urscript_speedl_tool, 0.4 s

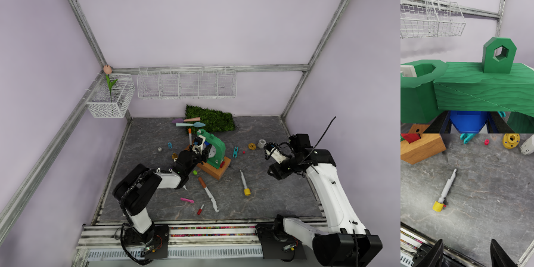R 336 688 342, -18 94 29, 86 1 52, 53. L 35 689 495, 58 0 81, 81 -2 -58, 38. Camera 888, 0 78 63, 100 0 0

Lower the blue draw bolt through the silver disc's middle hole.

speedl(in_tool([0.000, 0.000, 0.000, 0.00, 0.00, 0.00]), a=5) # right
rq_move(109) # right
speedl(in_tool([-0.013, 0.000, 0.001, 0.00, 0.00, 0.00]), a=5) # left
rq_move(168) # left
